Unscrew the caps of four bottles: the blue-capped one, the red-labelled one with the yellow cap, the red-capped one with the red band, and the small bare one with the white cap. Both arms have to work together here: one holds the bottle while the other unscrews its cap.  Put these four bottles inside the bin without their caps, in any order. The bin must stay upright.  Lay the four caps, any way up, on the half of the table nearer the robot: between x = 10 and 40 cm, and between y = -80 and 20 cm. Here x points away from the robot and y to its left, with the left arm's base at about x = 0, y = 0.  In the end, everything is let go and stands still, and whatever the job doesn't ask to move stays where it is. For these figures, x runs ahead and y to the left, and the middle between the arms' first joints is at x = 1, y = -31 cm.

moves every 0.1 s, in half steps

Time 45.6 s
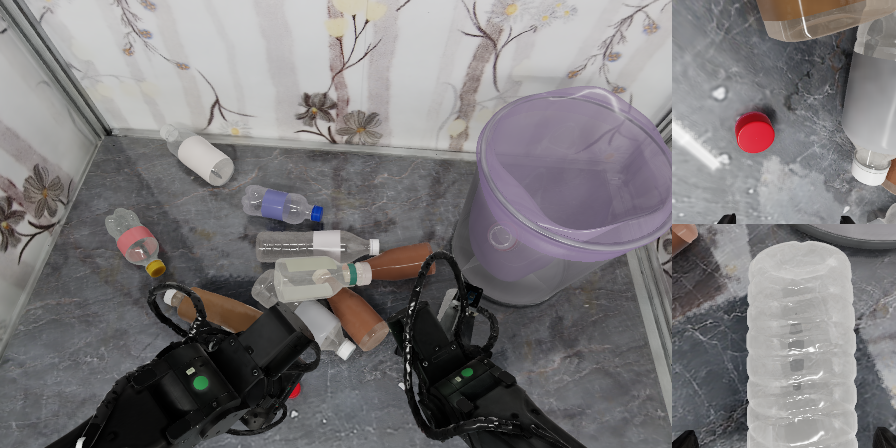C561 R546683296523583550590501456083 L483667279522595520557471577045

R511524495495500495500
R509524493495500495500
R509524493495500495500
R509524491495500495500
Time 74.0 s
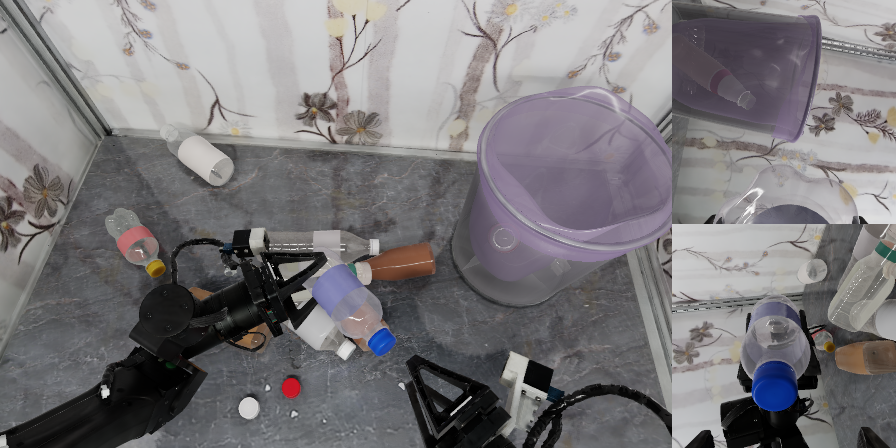C561 R523627273443520580509598482068 L500634307591495541487402515056

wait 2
R500504498
R500504500
R500504498
R487502512502500502500
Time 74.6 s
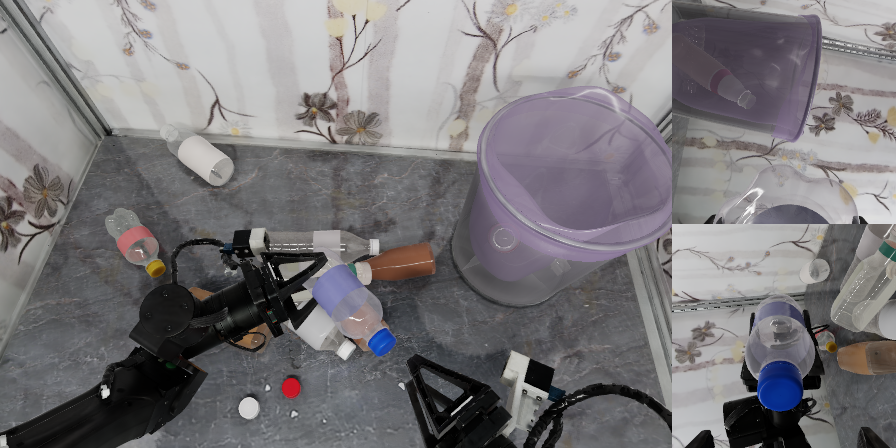C561 R522626273443519580509598483068 L500634307591495541487402515056

R475500525504500503500
R477498525506500503500
R479496527504502503500
R485488524507502505500
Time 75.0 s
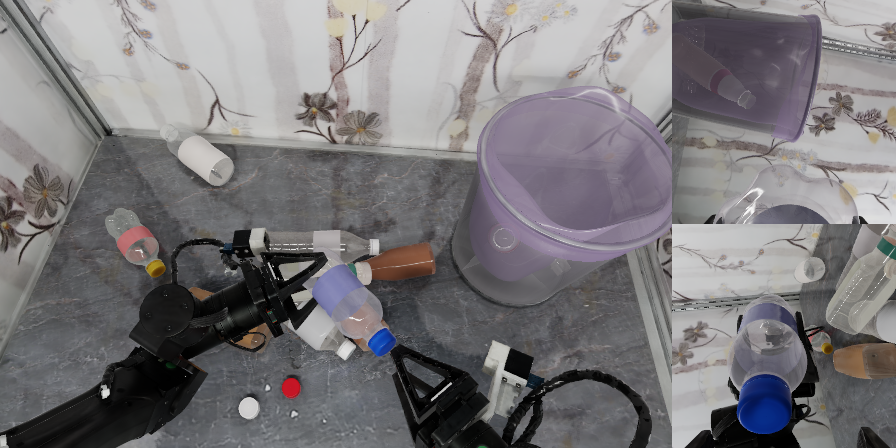C561 R519629276443520580510598482068 L500634307591495541487402515056

R485482524507502507500
R487486524507502505500
R488490522504502503500
R490488519504502503500
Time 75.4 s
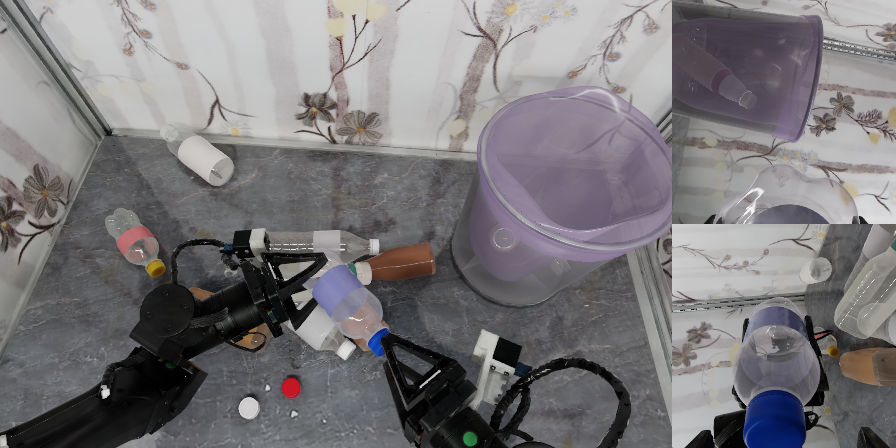C561 R516629280443519580509598483068 L500634307591495541488402516056

R492490519504502503500
R492492519
R494494517
R497492512
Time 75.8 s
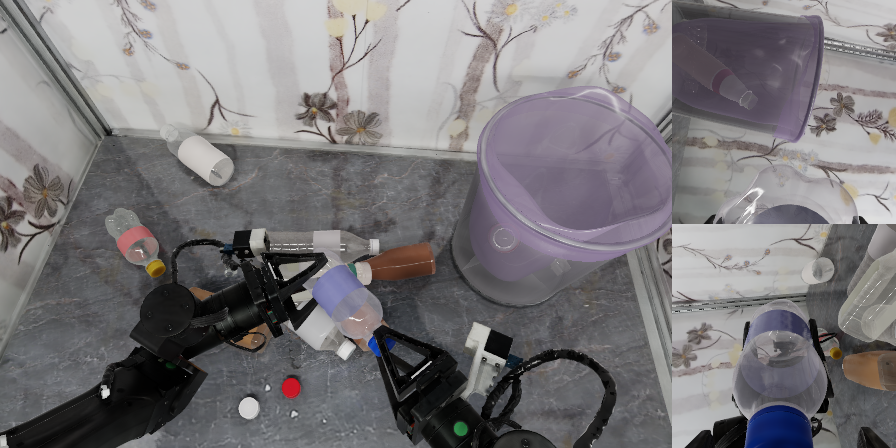C561 R515629282443519580509598484068 L500634307591495541488402516056

R501490508
R503490506
R503492506
R503494506
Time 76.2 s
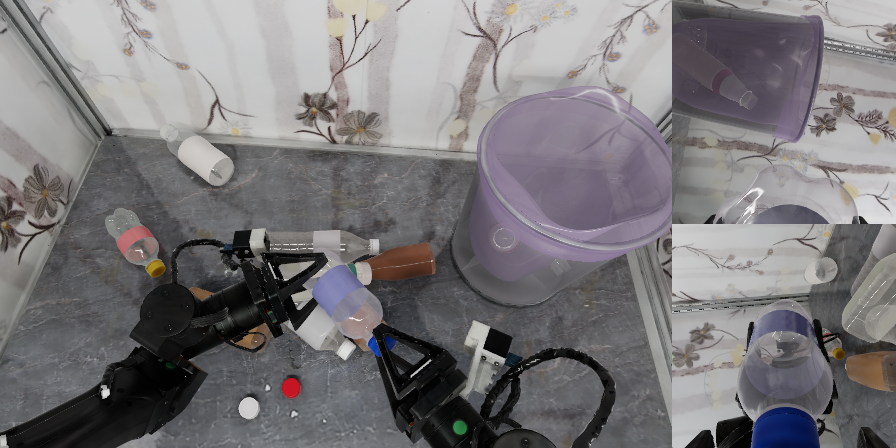C561 R514628282443517580508598485068 L500634307591495541488402516056

R502496504
hold
hold
hold
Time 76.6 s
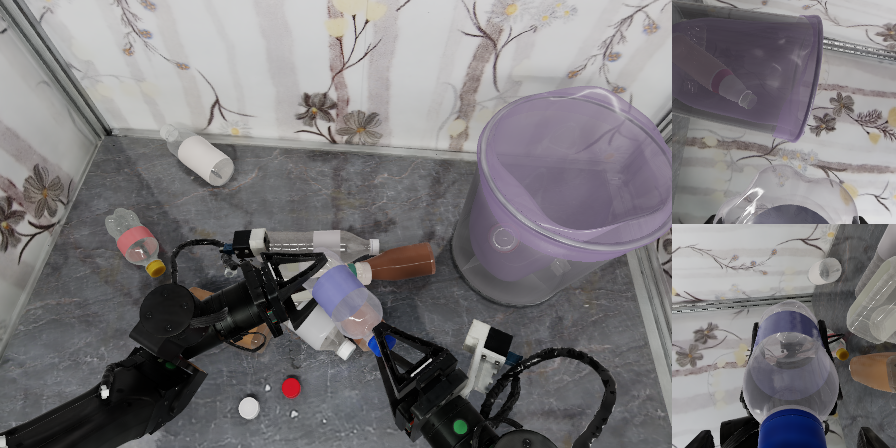C561 R514627282443516580508599485068 L500634307591495541488402516056

hold
R500502500498500500460
R500502500500500500460
R500502500500500500460
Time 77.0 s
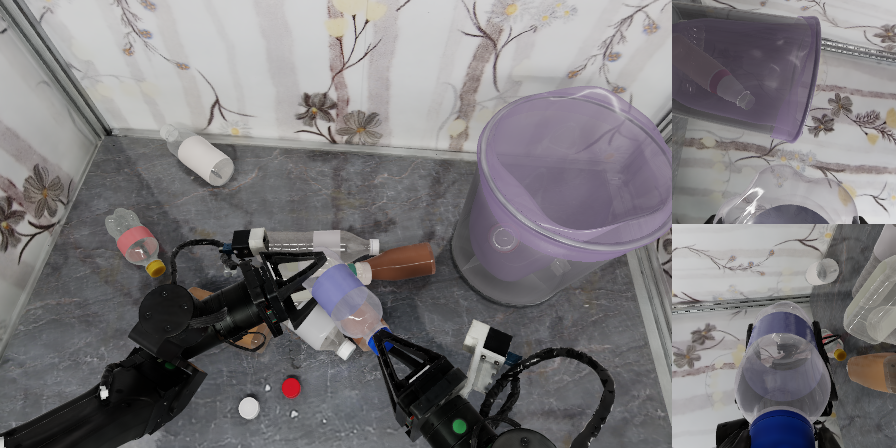C561 R514628282443517580508598485030 L499634307591495542487402516056

R500496500500500502470
R500498500500500502472
R500498500500500502472
R500498500500500502472
R500498500528492462490
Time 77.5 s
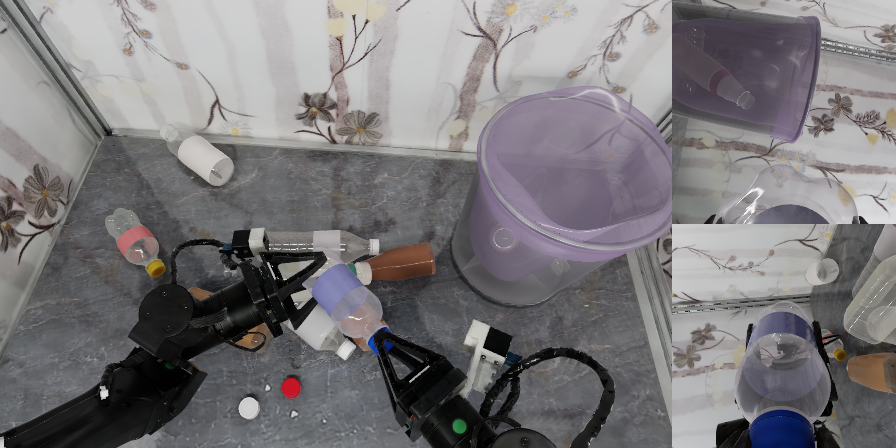C561 R514628282443517580509599486029 L499634307591495542487402516056

R500498500555486423490
R500498500578480390490
R500498500590476374490
R500496500597474366490
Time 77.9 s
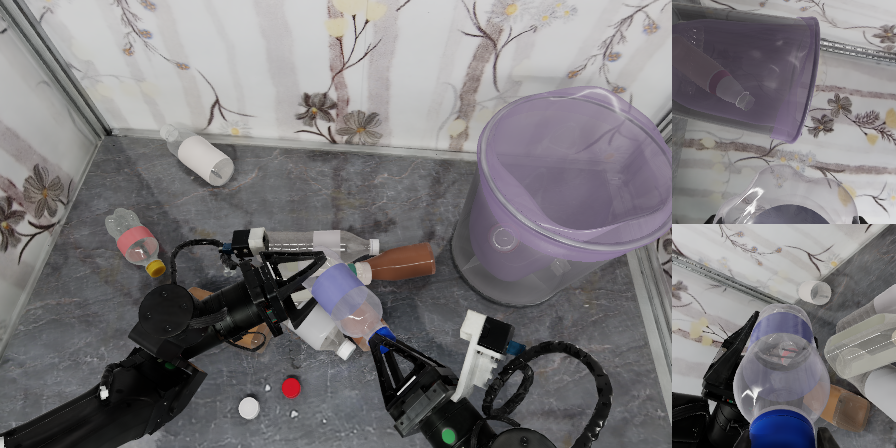C561 R515628282443517581553582519029 L499633307591494542487402516056

R500496498598474361490 L502504500
R500496498600474361490
R500494498600474361490
R498494496600472361490
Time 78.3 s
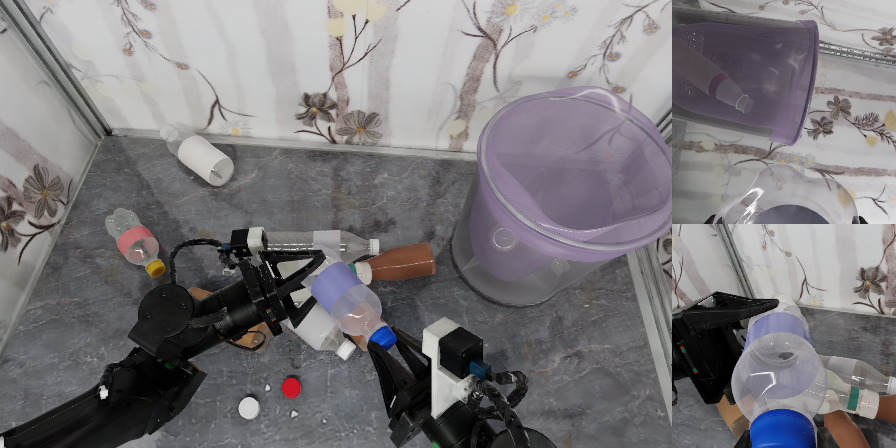C561 R515628283445518581583516553029 L499633308590494543487402515056

R498494496600472359490 L504504498
R502492486572478399490 L505504495
R507492477545482438490 L507504491500506500490
R507492475522488469490 L507504491500506500490
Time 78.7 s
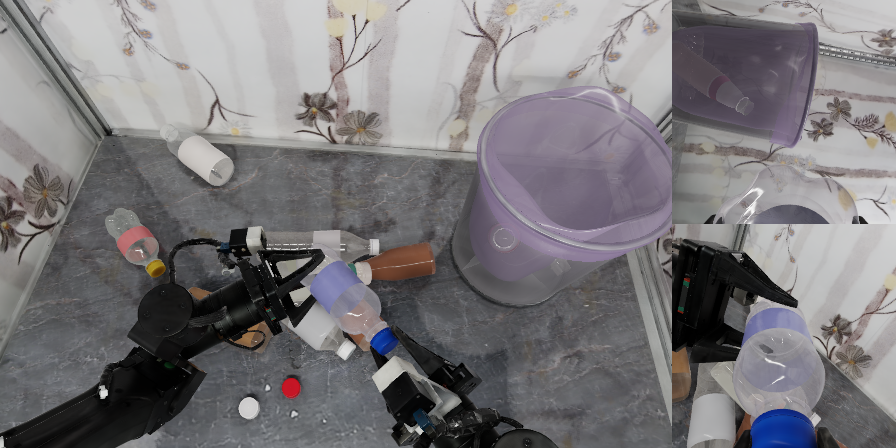C561 R516628282445518582571459557029 L499633308590494543487402515056

R509490473512492486490 L505504495
R509490475507494495490 L500504502
R511490476506496499490 L497506506
R514490478 L497504506
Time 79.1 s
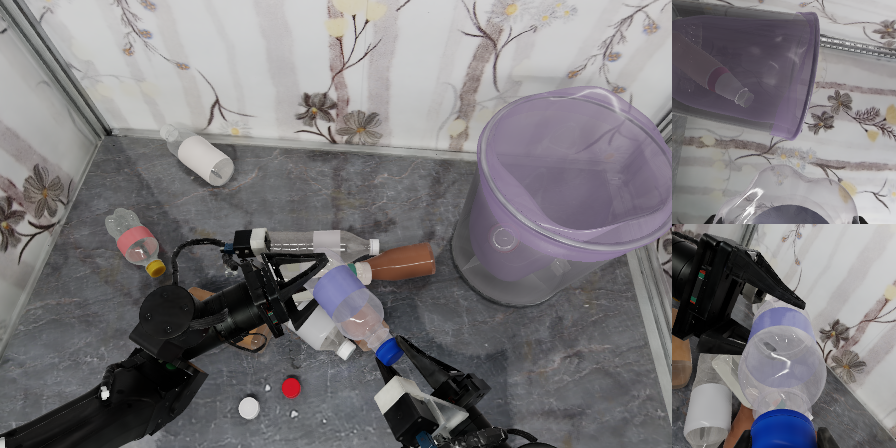C561 R517627279444518581567453557029 L500633307591494541487402515056

R512490478 L497504506
R512492478 L497504506
R508502483 L495498507
R505516487 L495492507
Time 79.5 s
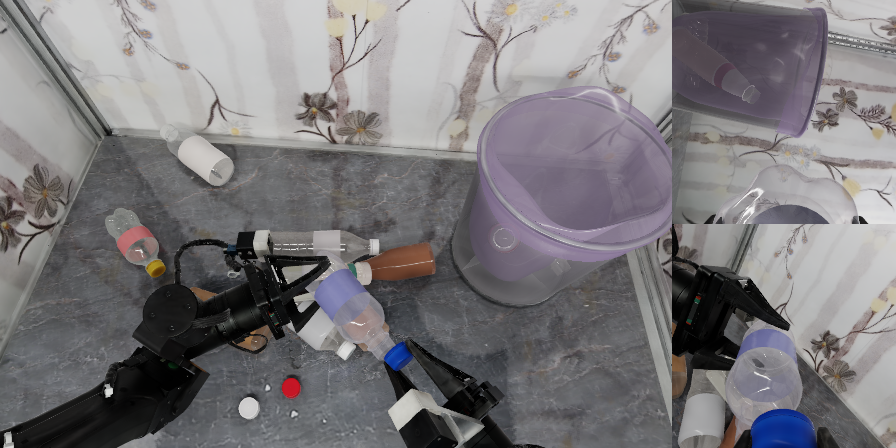C561 R519622277443513581568452555029 L500635306592495539488402516056

R503526492492500497490 L497492504
R501528492492500497490 L497492504
R501528492492500497490 L497492504
R501528492492498497490 L497492504
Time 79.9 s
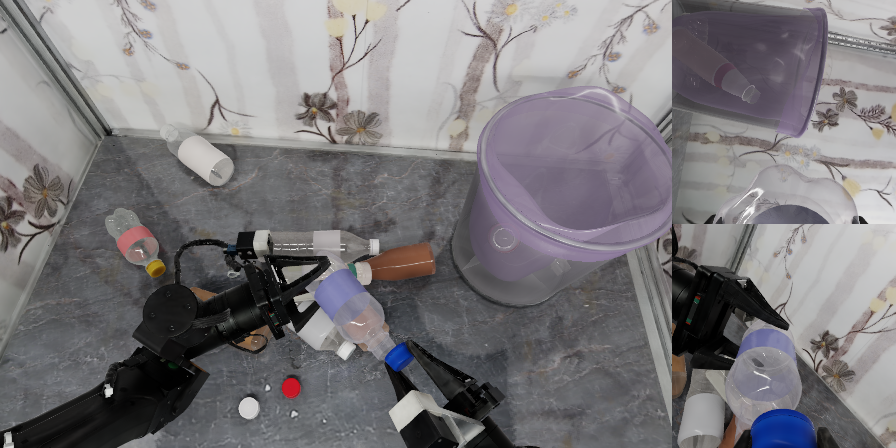C561 R519623277443513581568452555029 L500635306592495539488402516056

R501526494492498497490 L497492504
R502522496492498497490 L496492502
R500516496494500499490 L498492502
R500508498 L498492500
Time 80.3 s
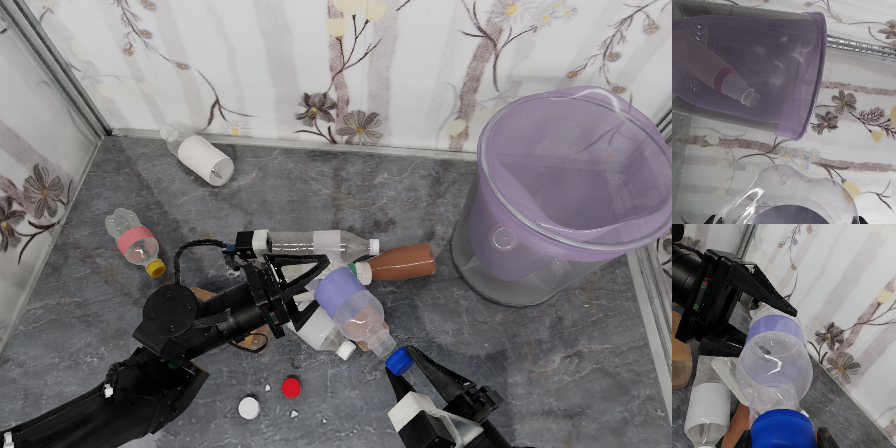C561 R519625276444516581568453557029 L500635307591495540488402516056

R500504498 L498494500
L498494500
L500494498
L500494498
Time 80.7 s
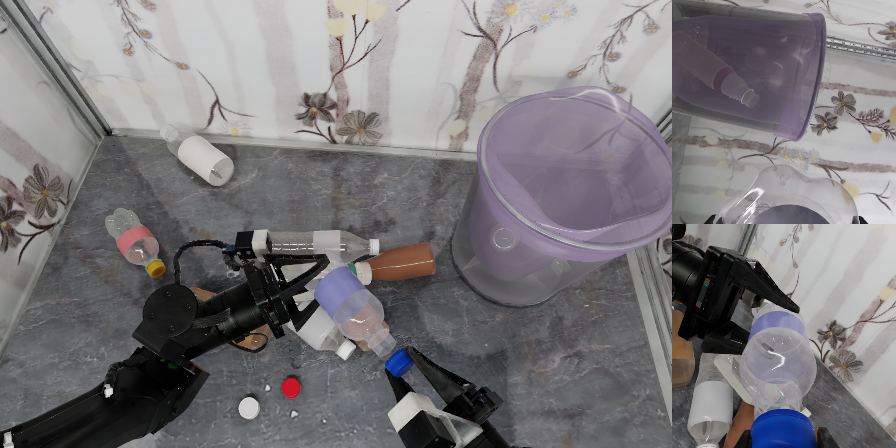C561 R519626276444517581568454557029 L500635307591495541488402516056

L500494498
L500496498
hold
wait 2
R527562487461518509490
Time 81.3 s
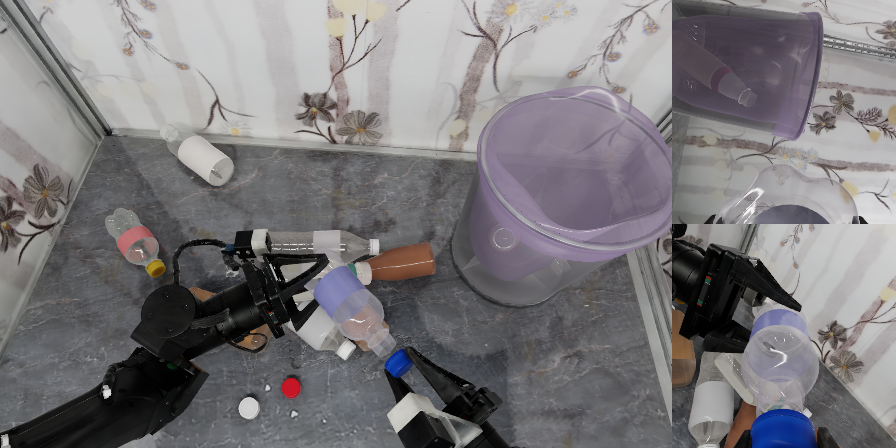C561 R519626276444518581568455557029 L500634307591495541487402515056

R551626472422534519490
R551666456398540522490
R540682451392540521490
R526682447391538517490
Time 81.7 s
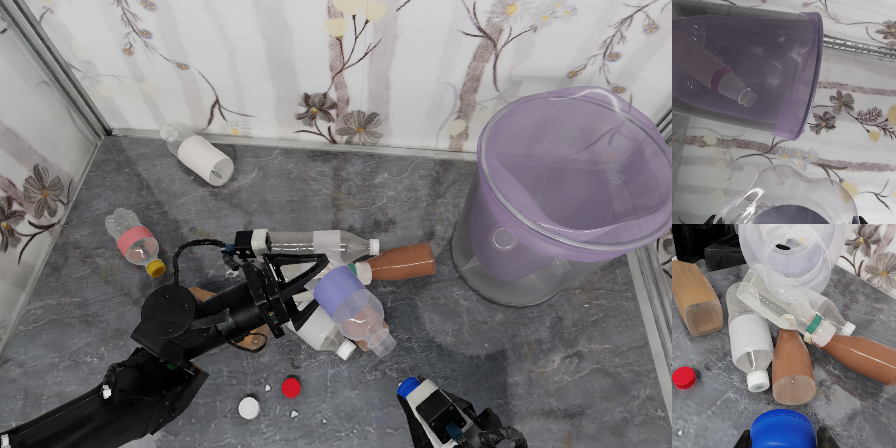C561 R525646270453546575581488558029 L500634307591495541487402515056

R520680445393538515490
R506658467403536512490
R492636487415534510490
R492622501434528504490
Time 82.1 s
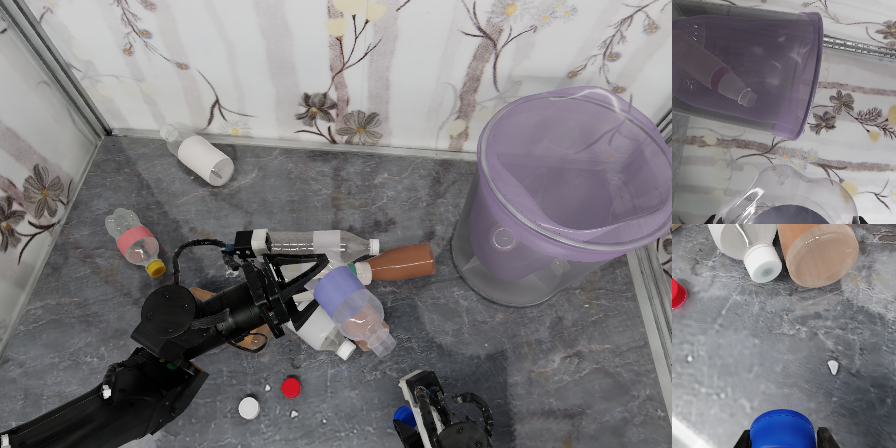C561 R526673265464578552590514541029 L500634307591495541487402515056

R495604513452524500490
R503578506470514500490
R506560497480508498490
R502528500490504501490
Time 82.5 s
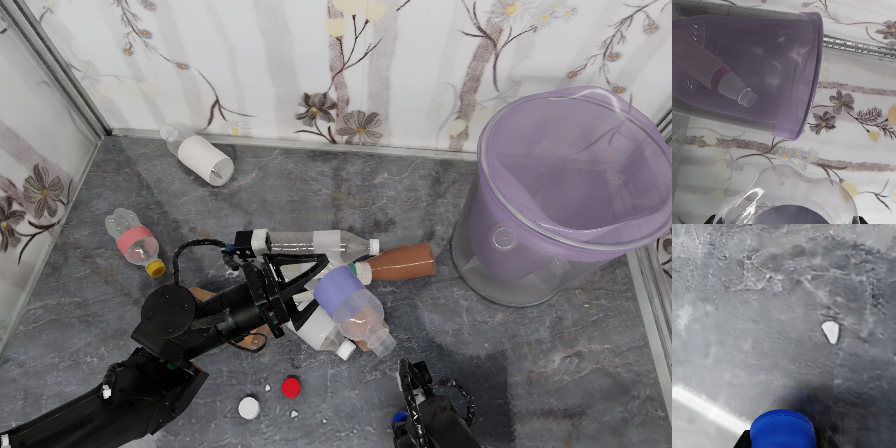C561 R527686264471587540594517530029 L500634307591495541487402515056

R504518498494502501490
R504512500496500500518
R504510498496500500518
R504512498496500498516
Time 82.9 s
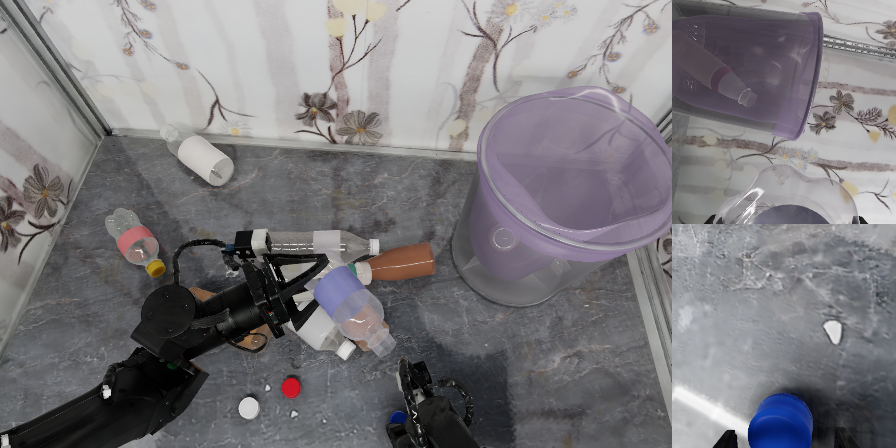C561 R527686264470587540594518530046 L500634307591495541487402515056

R506510497
R506510497
R506508497
R509484495490514501500
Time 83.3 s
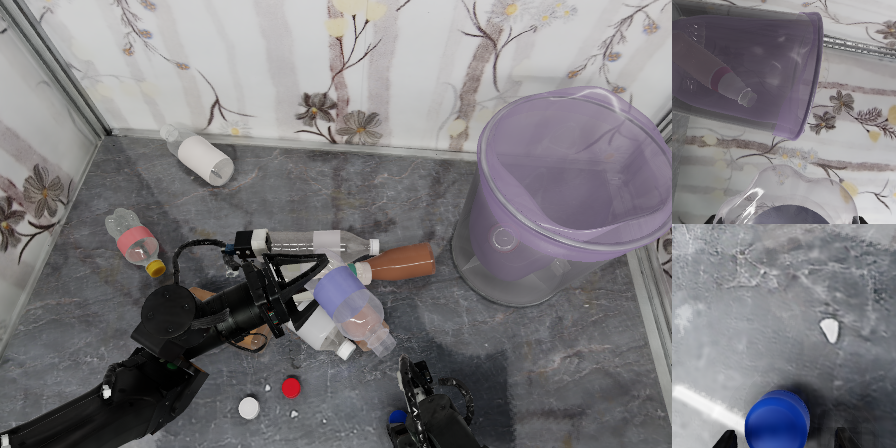C561 R527687264471587539594518529046 L500634307591495541487402515056

R515460492487528506500
R505404509501548528505
R490354531522564550505
R490338531536574564510
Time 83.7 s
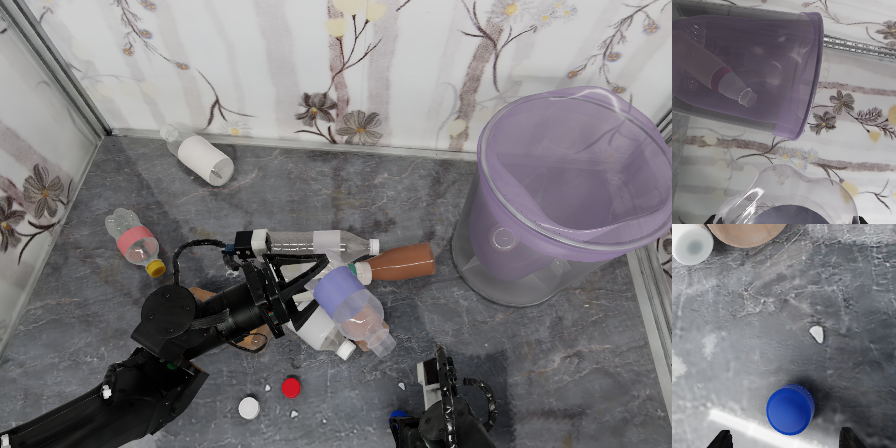C561 R528675266467581548594533509052 L500634307591495541487402515056

R497344527539580570508
R500350518539580576511
R508354517540582580507
R510352513541576588511
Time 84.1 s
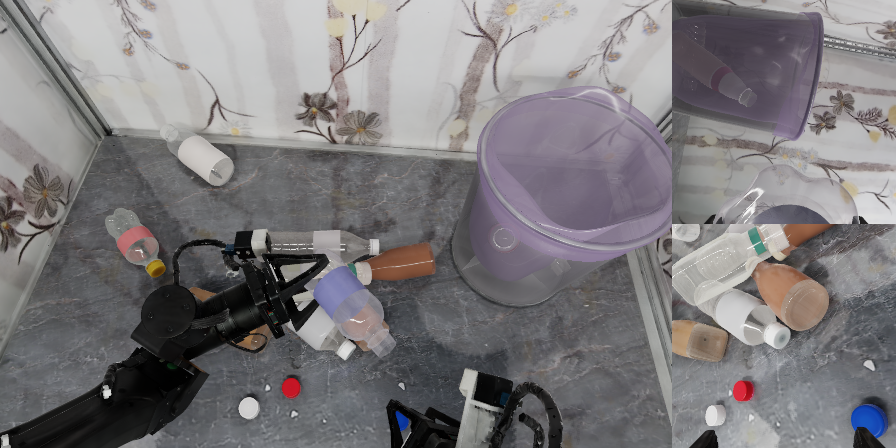C561 R525653266463556574576564489066 L500634307591495541487402516056

R507344511541572594508
R505340509538564602505
R503338512537558606500
R505364522529548591500
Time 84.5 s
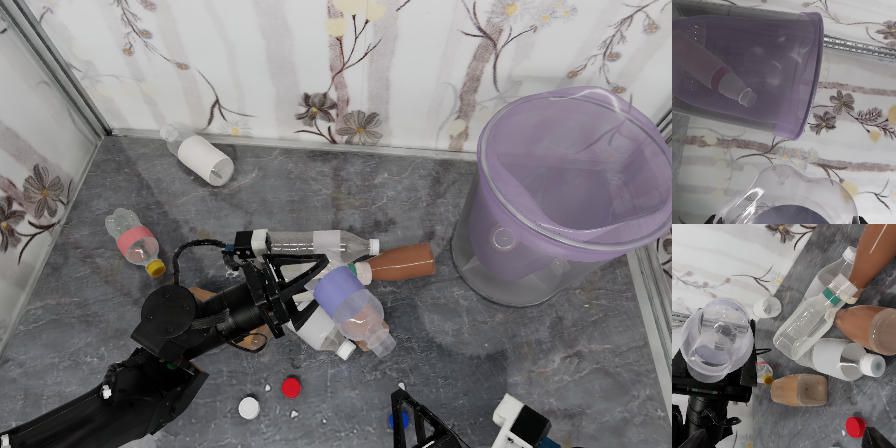C561 R522634267465526590537592487073 L500634307591495541487402516056

R504388530523538576500
R503434542514530547500
R498468547507524523500
R502470534506518513500
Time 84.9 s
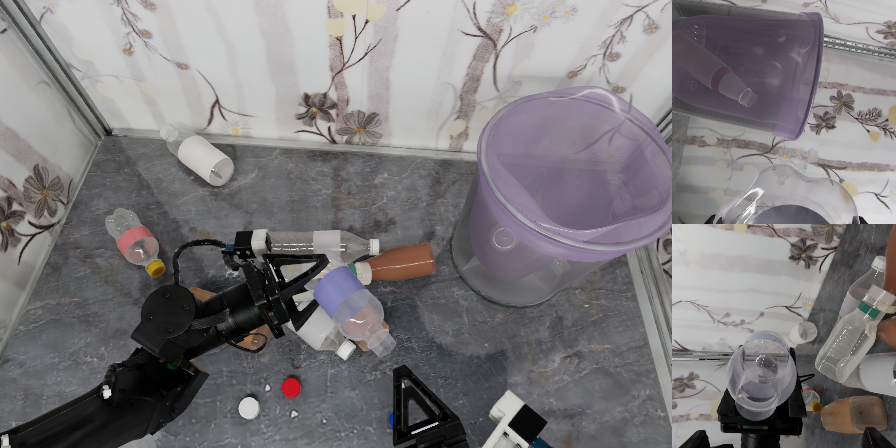C561 R521631272474518595520597487073 L500634307591495541487402516056

R506464519507512511500
R509450507510508515500
R509452505510508513500
R508456503509508511500
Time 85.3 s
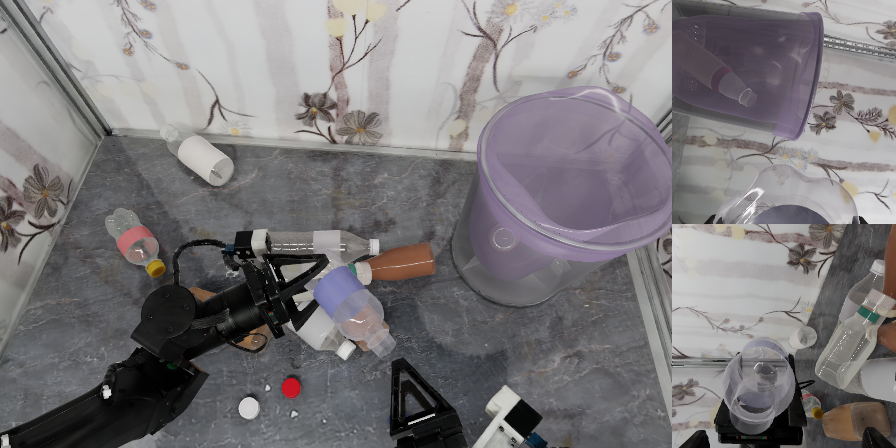C561 R521630273475518595518597487073 L500634307591495541487402516056

R508458503509506509500
R506464503507506509500
R504478502505502505500
R502490500
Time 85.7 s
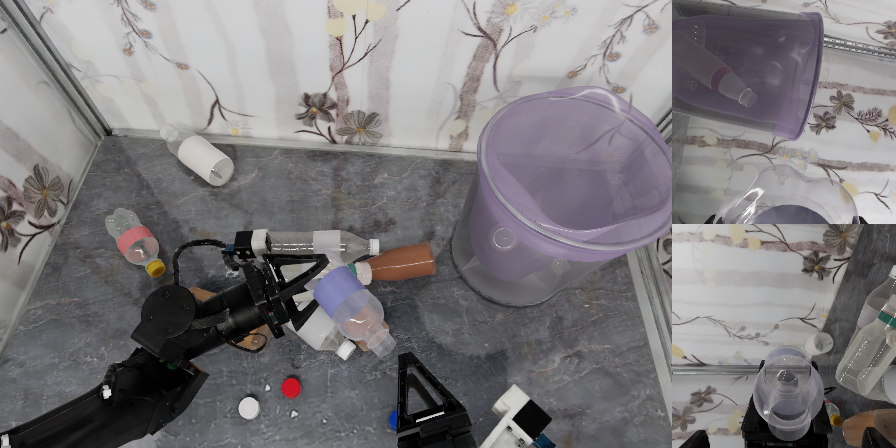C561 R521625274477513596513599490073 L500634307591495541487402516056

hold
hold
hold
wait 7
R481508526
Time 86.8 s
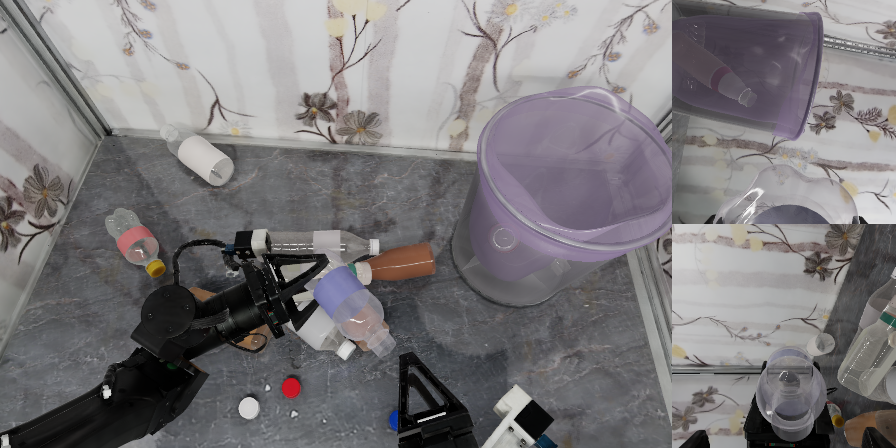C561 R521625274477513597513599490073 L500634307591495541487402515056

R462512553
R455512558
R455502548
R474488521505496507500
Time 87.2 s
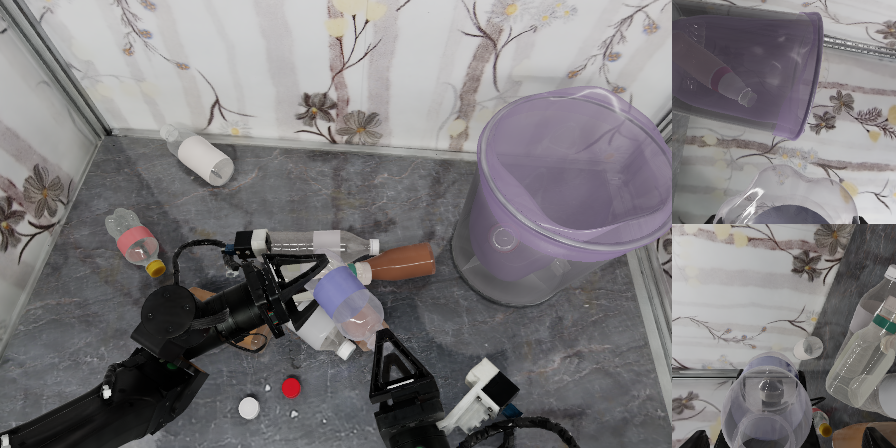C561 R516630282479516596517598487073 L500634307591495541487402515056

R485476512507498509500
R491482507505498505460
R493490505502498504460
R493492505500498502460
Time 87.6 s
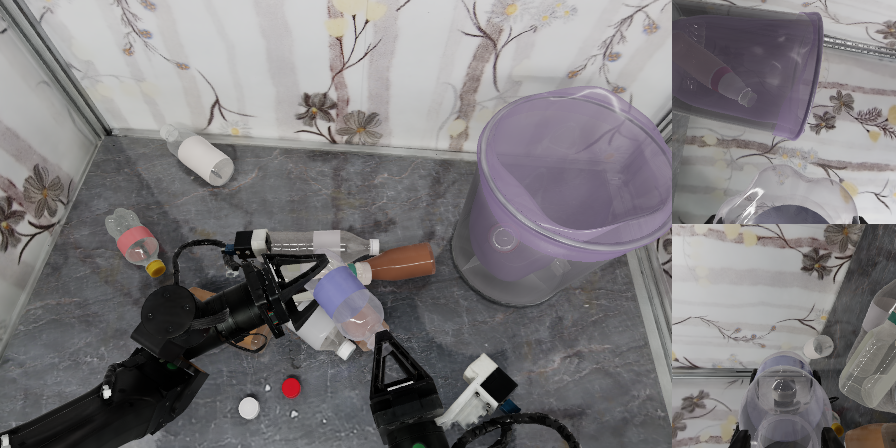C561 R516628282478514597515598489029 L500634307591494541487402515056

R495494505500498502467
R495494505500500502477
R494494503500500504478
R496494502500500504478
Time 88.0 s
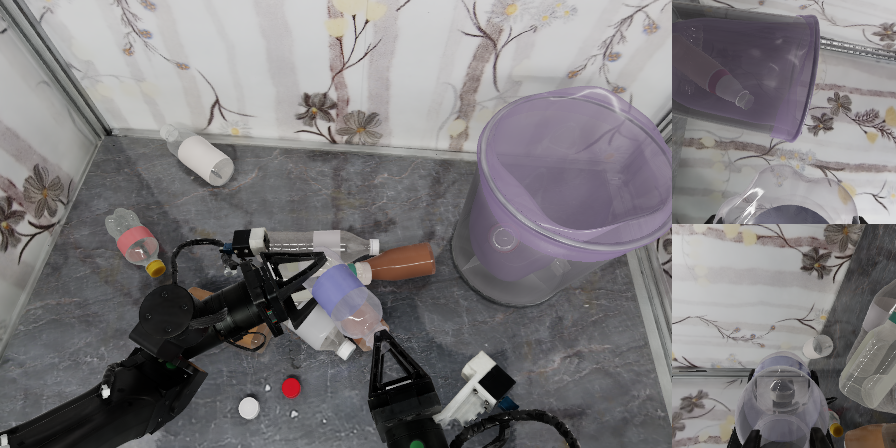C561 R515628283478514596515598489023 L499634307591494541487402515056

R498496500500500504478
R498496500
R498496500
R498496500
R498496498
R498496498
R498496498
R500496500
R500496500
R500496500
R500496500
R500496500
R500496500
R500496500
R500496500 L500502500498500502527
R500496500 L500502500498500502527
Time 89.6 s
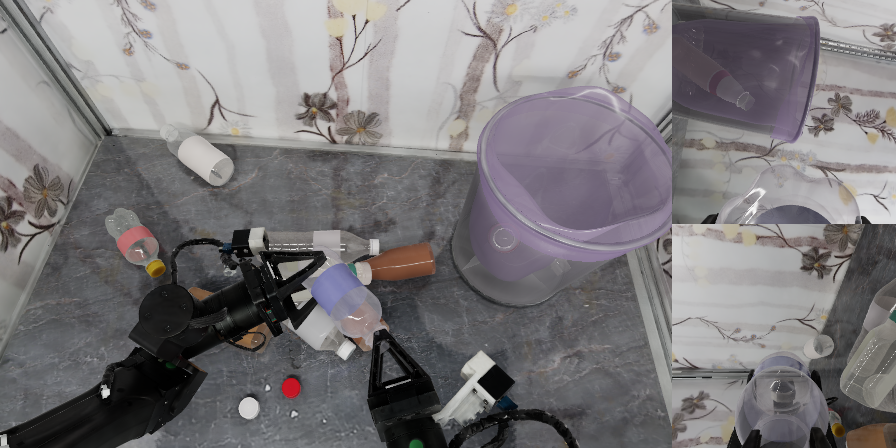C561 R515627283478514597513599489023 L499634307591495542487402515070

R500496500 L500502500498500502523
R502506498499500494490
R502506498501498492490
R502506500501500492490
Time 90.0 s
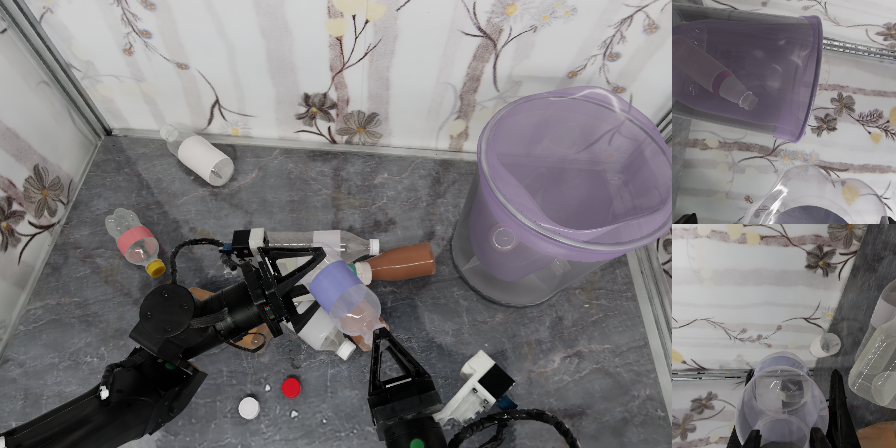C561 R515627283478513597511599489023 L499634307591495542488402515082

R520542500486488467490 L477566475478508521500
R536580500471476445490 L453634447461518541500
R567532518473480439490 L401654447449512560500
R587468534479486444490 L359648463446502573500
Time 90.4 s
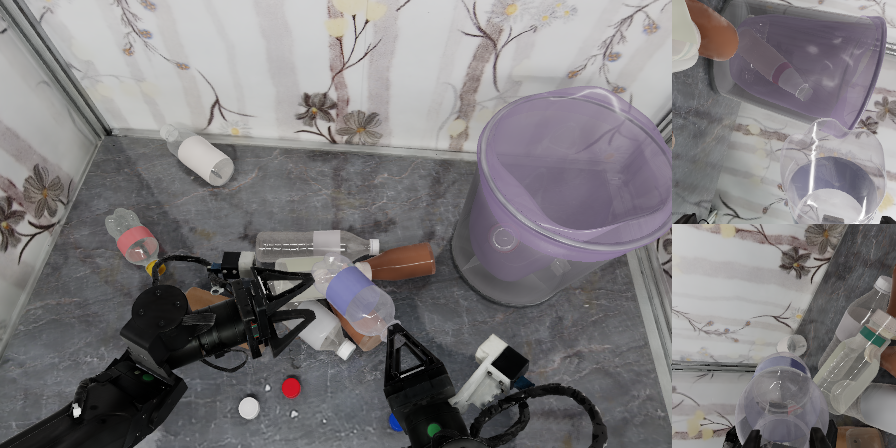C561 R522629287476524594529594483023 L491647302591518537507405530082

R590410544488490449490 L337594499455490576500
R588398542490488449490 L339554521463488579500
R591426537485488439490 L345534537465492581505
R595452537478488434490 L343540533462492585505
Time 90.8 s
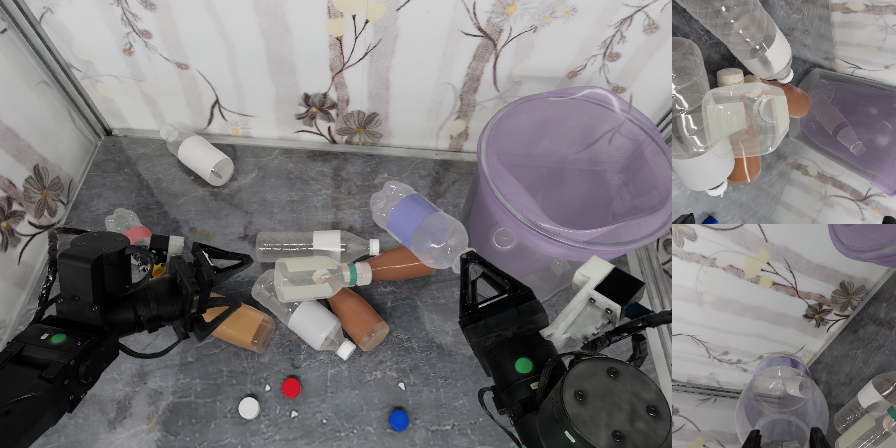C561 R539602297483522596544589487023 L466647311574552543535416541085

R597480537467488425490 L338564523448492591500
R601496534458486422490 L332578514438492592500
R615506539452486417490 L329570514436494592500
R632514543448490416490 L323558515439494594500
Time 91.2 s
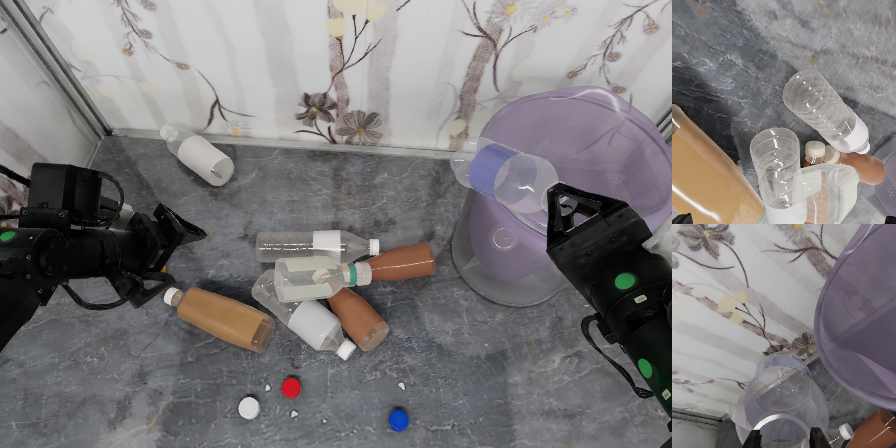C561 R560588308495534594571568479023 L443651322543584533562446557086

R632552557439488413490 L320548513439496594500
R622588564431486412490 L320544509439498594500
R598640563419482415490 L343546551459494577500
R583668555414478420490 L364546593479494563500
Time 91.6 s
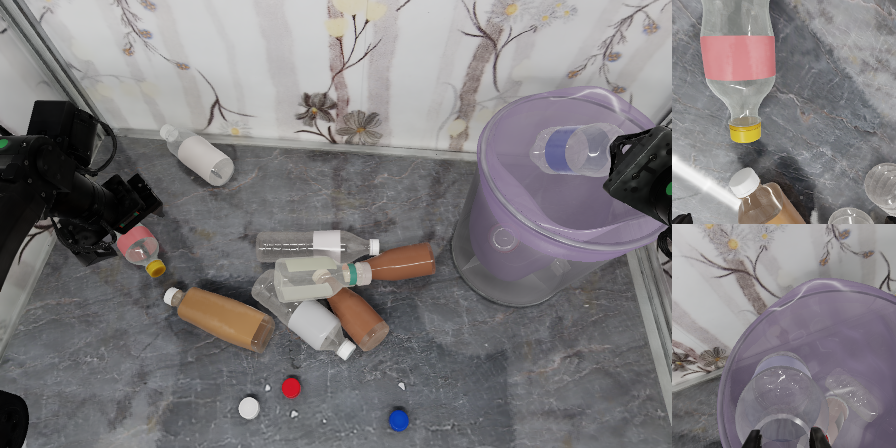C561 R579593323511555583591528470023 L422653335506598520575482564086

R559686537412476434490 L403560564483494542500
R549686526413476446490 L430572518477494527500
R529674509419476465490 L453560475474494517500
R518664496425476481490 L465540476479494513500
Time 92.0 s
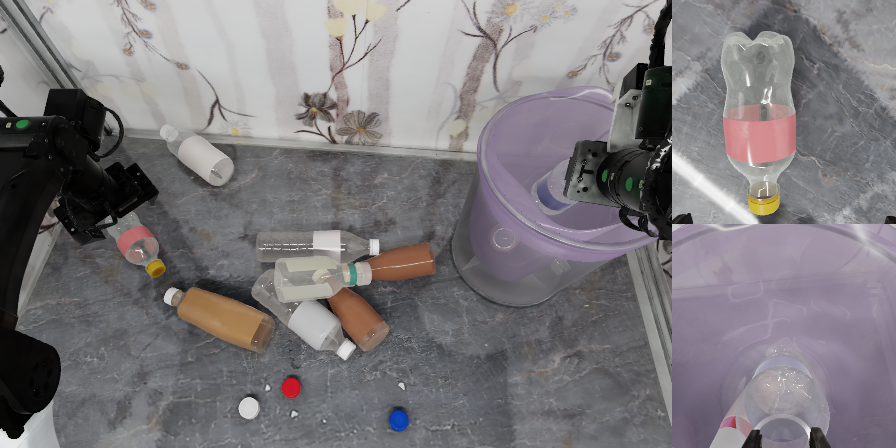C561 R584618333517577562598495479023 L415659343495598517576493565086

R503644477433478496490 L470530481485494510500
R494626466438480505490 L474530483485494508500
R493606477453486512490 L474530483485494508500
R497594490463490512490 L474530483485494506500
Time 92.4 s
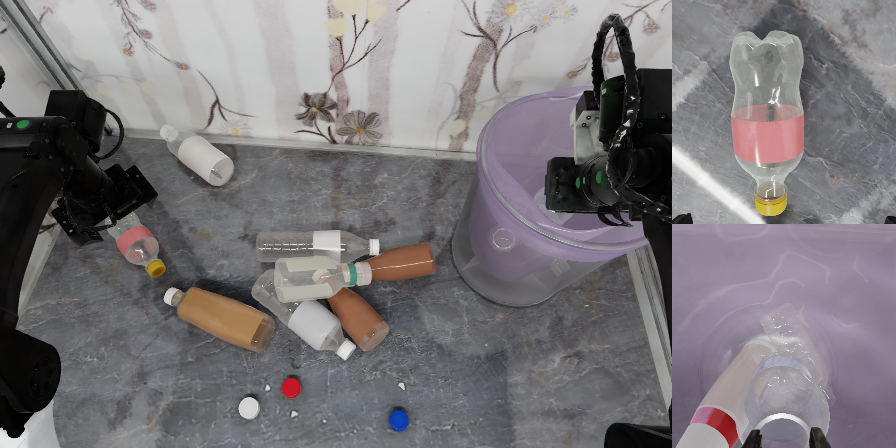C561 R585633336514587547599491488023 L414660342493599514576496565086

R498600482465494512490 L478526486489494505500
R494614470459496513490 L485516492492496503500
R491612459459496511490 L494504497
R495600456461498509490
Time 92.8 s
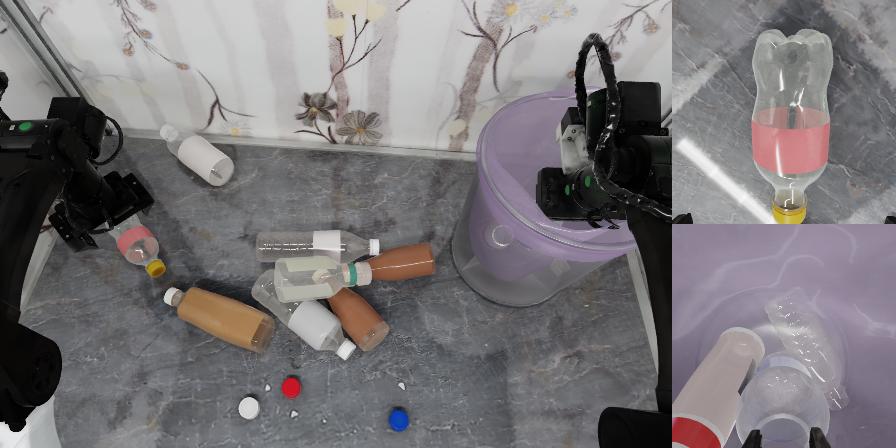C561 R585643336509591539599494491023 L411663340491599510575500567086

R497578460468498506490
R500556466476500503490
R502544470478500503521 L502498504
R502536470480500502521 L502498502
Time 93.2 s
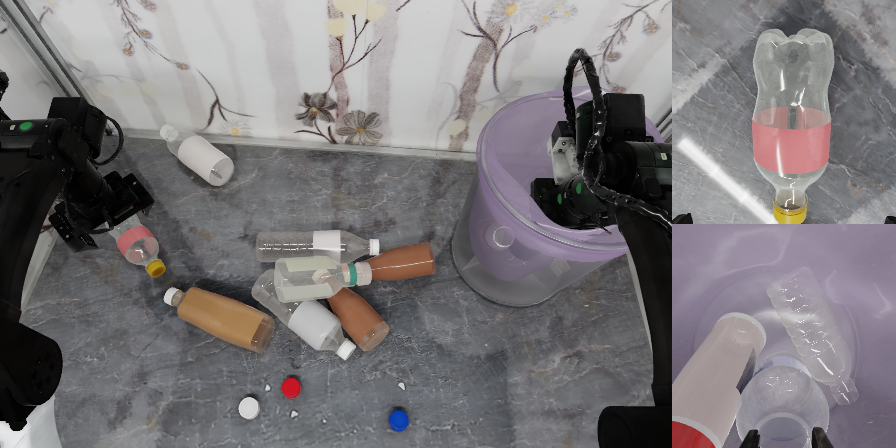C561 R584647334508593535600494492034 L411663340491599509575501567086

R503530471482500502518
R503530471482502502500
R503530471482502502500
R501528474484502502500
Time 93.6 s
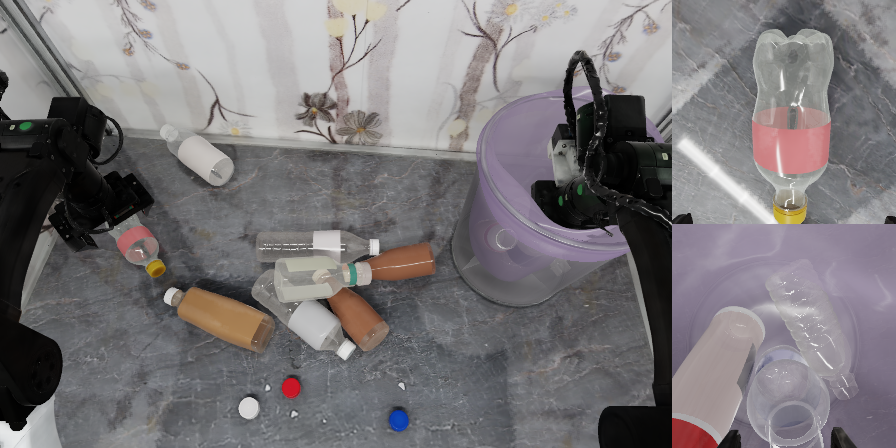C561 R585648333508594533600494492043 L411663340491599509575501567086

R497488512506500503500
R494442553530498502500
R494412555545496503500
R493392545549498502500
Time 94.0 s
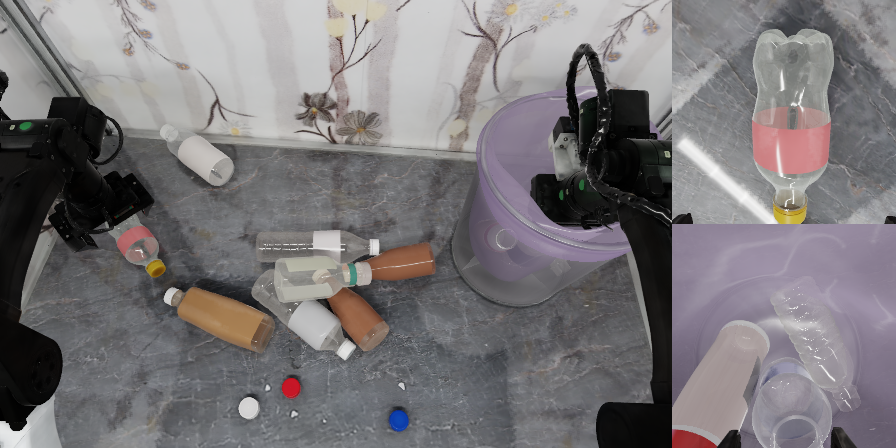C561 R584646336506592538600496492043 L411663340491599509575501567086

R487366526553496502500
R480322518561496501500
R472294505564496500500
R465288494564494500500
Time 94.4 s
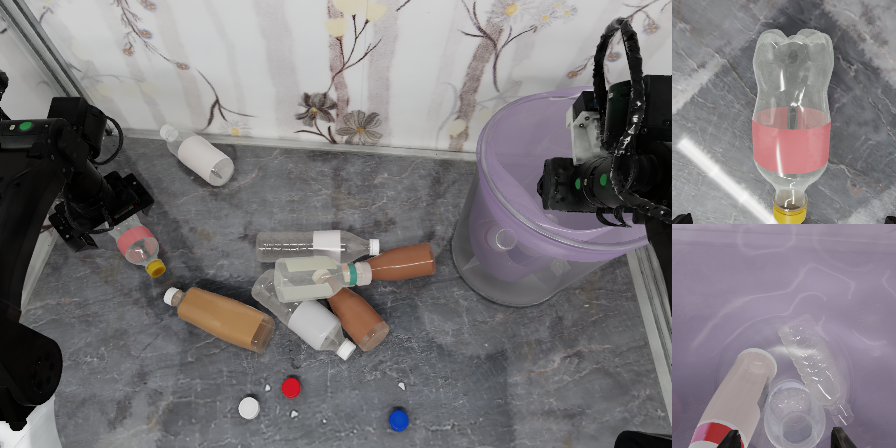C561 R583631337505584554600498493043 L411663340491599509575501567086

R469320492554496500500
R467348494546494501500
R472392501534496500500
R478420505528498501500
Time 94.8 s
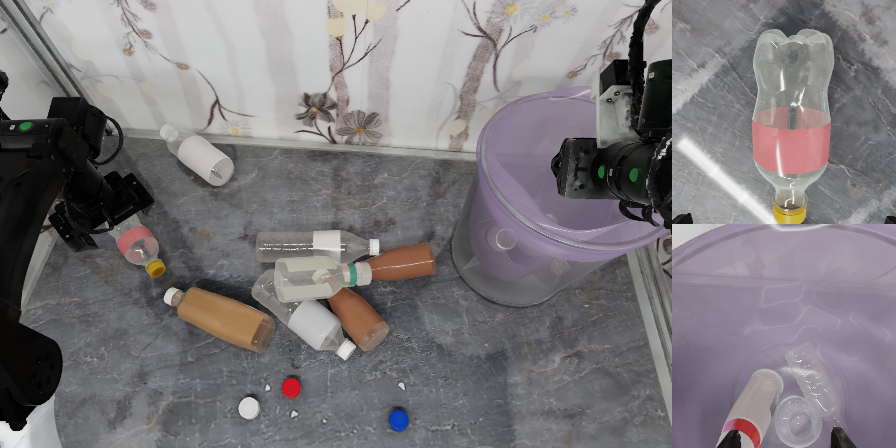C561 R581617336504576565600499495043 L411663340491599509575500567086

R484430504524498501500
R486432504524498501500
R486432502522498501500
R486432502522500501500
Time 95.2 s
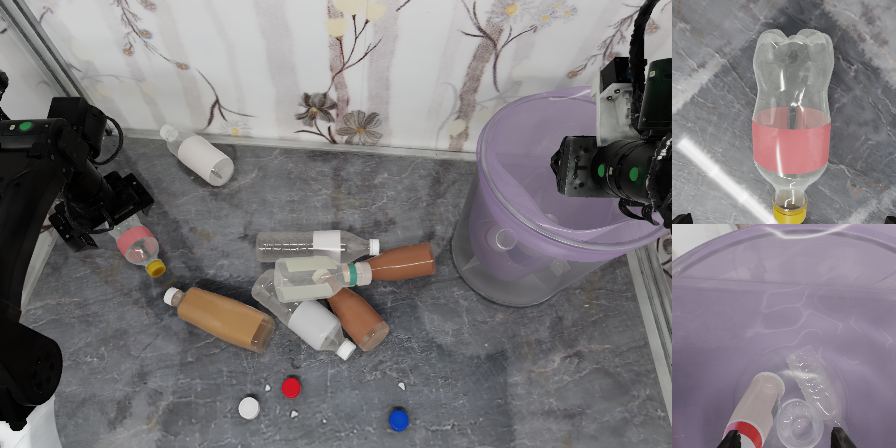C561 R580616336504575566600499495043 L411663340491599509575500567086

R488438501520500502500
R490446501518500500500
R496466500512500501500
R500488502
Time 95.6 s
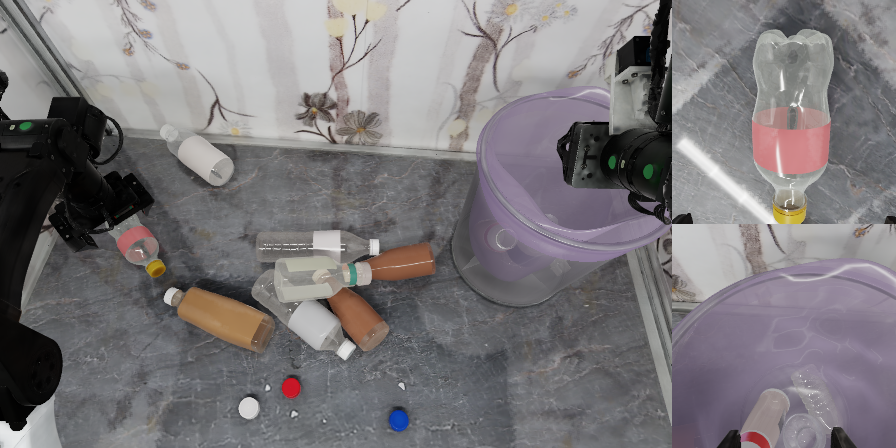C561 R579607336504568573600500495043 L411663340491599510575500567086

R502506504
R502514504
R500514504
R502514504
R500514504
R500514504
R500514504
R502512504
R502512504
R500512502
